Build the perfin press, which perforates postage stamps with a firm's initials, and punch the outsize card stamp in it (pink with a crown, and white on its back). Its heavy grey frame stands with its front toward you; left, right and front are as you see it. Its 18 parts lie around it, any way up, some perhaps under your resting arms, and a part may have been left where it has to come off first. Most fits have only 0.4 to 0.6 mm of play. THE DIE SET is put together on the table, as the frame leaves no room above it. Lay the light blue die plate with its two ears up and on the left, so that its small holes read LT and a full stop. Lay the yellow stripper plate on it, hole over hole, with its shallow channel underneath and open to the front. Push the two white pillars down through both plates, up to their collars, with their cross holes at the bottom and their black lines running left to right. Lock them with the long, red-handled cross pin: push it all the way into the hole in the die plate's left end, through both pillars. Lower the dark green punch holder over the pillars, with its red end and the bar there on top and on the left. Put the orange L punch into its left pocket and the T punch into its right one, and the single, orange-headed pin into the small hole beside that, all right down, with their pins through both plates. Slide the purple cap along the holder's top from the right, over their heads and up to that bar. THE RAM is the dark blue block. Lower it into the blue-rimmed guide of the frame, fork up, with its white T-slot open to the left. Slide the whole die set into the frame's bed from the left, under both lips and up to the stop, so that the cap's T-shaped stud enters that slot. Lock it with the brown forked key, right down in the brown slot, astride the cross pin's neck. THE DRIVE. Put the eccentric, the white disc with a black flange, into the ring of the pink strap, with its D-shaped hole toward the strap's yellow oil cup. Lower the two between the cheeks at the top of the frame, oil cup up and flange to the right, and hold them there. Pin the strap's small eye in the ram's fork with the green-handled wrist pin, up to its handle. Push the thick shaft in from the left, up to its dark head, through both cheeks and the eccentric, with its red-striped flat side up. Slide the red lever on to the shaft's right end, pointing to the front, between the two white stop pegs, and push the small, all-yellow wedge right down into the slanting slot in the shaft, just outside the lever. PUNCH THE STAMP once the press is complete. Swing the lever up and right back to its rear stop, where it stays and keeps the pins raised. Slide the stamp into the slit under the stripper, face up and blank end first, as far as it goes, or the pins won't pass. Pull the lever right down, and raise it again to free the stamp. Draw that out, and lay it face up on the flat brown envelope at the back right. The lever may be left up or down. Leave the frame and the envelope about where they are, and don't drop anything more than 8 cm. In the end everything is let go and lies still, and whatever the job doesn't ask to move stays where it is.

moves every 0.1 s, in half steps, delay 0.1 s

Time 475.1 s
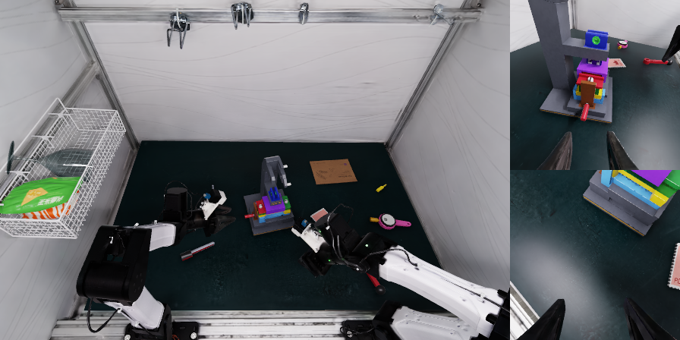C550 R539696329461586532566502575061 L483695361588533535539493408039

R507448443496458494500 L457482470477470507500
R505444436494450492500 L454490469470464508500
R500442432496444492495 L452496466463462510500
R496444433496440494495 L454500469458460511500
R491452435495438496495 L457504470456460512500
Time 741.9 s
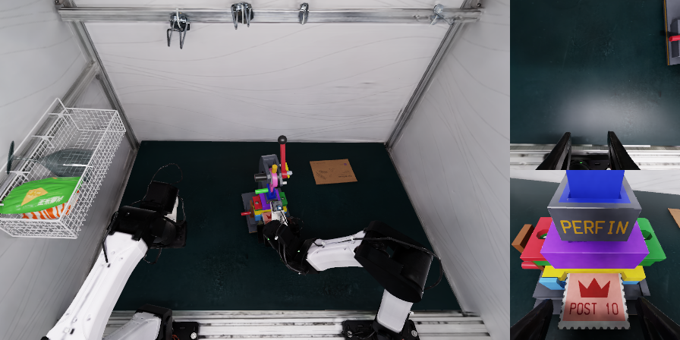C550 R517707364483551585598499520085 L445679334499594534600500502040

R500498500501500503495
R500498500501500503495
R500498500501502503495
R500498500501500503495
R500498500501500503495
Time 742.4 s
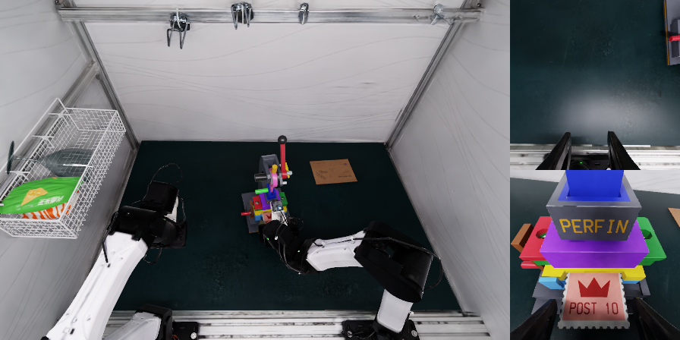C550 R517707364483551584598499520076 L445679334499594534600500502040

R500498500502500501495
R500498500500500500495
R501500498500500500495
R501500498500500500495
R501500498500500500495
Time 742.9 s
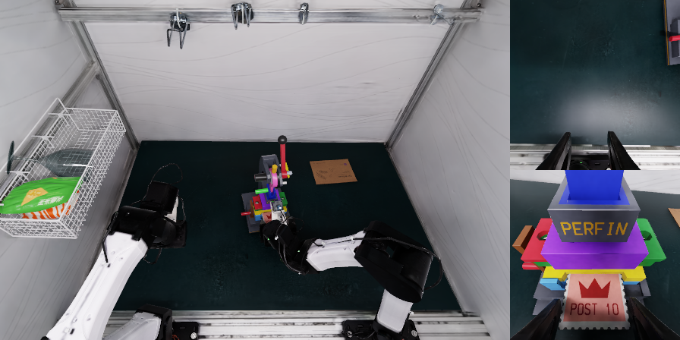C550 R517707364483551585598500520067 L445679334499594534600500502040

R501500498500500500495
R501500498500500500495
R503500499500500500495
R503500499500500500495
R502500501500500500508
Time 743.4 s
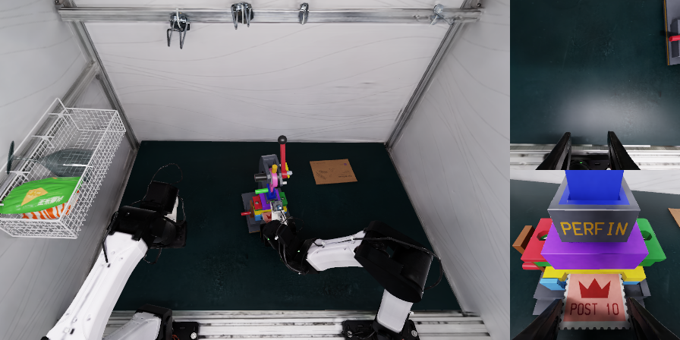C550 R517707364483551585598500520066 L445679334499594534600500502040

hold
hold
hold
R503500484
R506500470500502500500
R510502459
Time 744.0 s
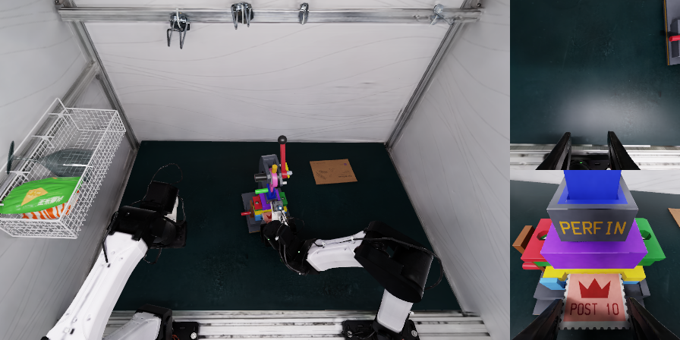C550 R517707363482550585598501520066 L445679334499594534600500502040

R511502455
R509502469
R510500472
R509500474
R511502470
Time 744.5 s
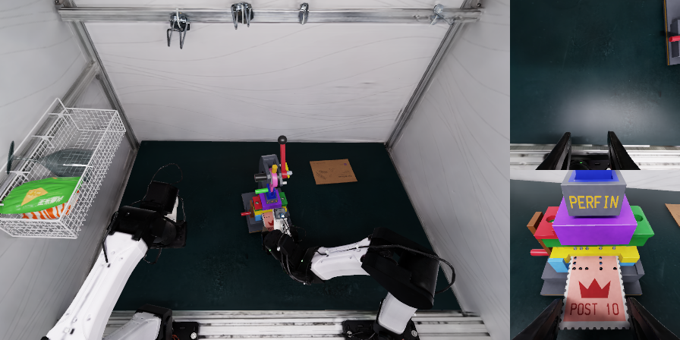C550 R518707357483550585598501520066 L445679334499594534600500502040

R508500477
R507500481
R506500483499500496500
R507500479
R508500477
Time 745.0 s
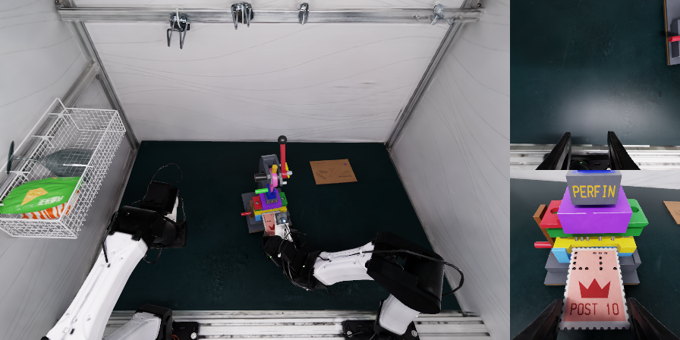C550 R519707353482550585598501520066 L445679334499594534600500502040

R507500479
R507502487
R506500494
R507498498
R507498498
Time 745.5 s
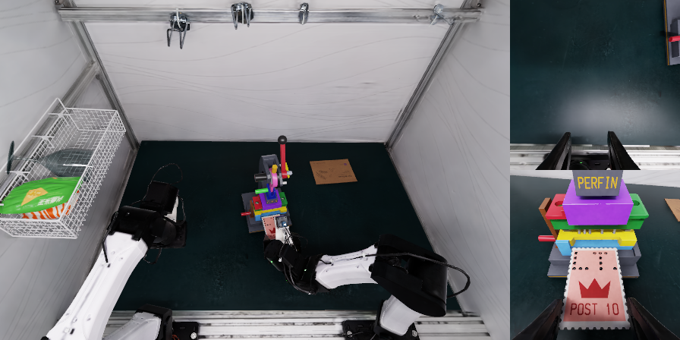C550 R519707351482551584598501521066 L445679334499594534600500502040

R505498498
R505498498
R505498498
R503496499
hold
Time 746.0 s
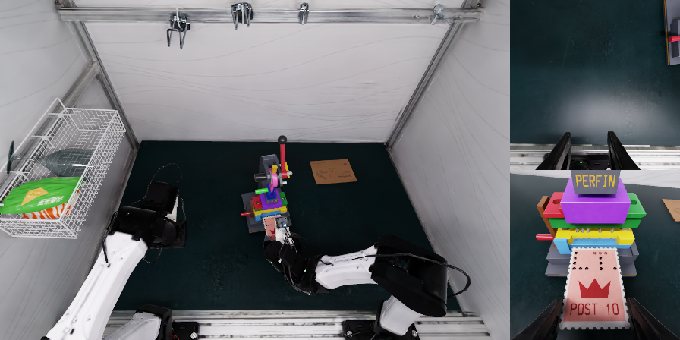C550 R519707350483551584598500520066 L445679334499594534600500502040

hold
hold
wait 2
R519488483498496499500
R540478465497494497500
R558470448496492494500
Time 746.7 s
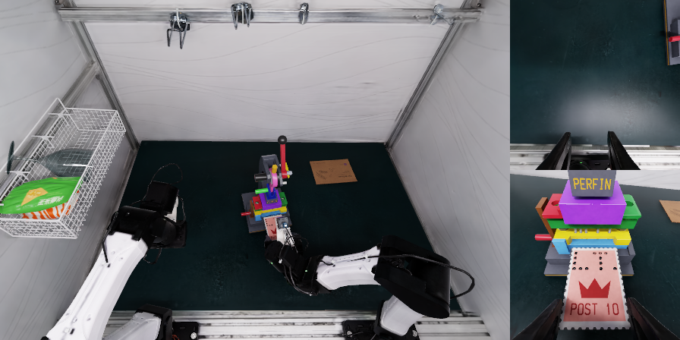C550 R522705349483550585598499520066 L445679334499594534600500502040

R544484460496492494500
R552494472494496492500
R567500479494500492500
R579496479496502494500
R580488502497508497500
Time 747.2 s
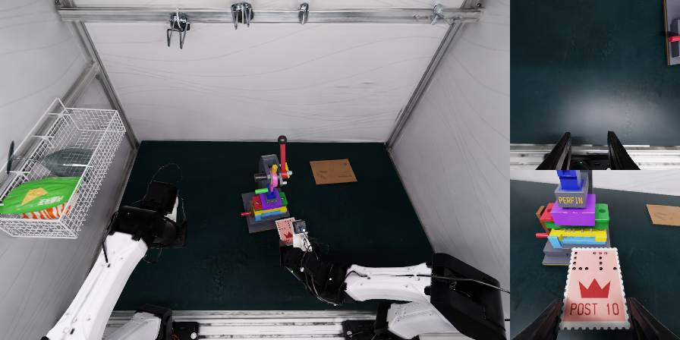C550 R532698342481550585598501521066 L445679334499594534600500502040

R578492525497516497500
R573502538494518494500
R564506548494518494500
R552504556494518494500
R545498565493520495500
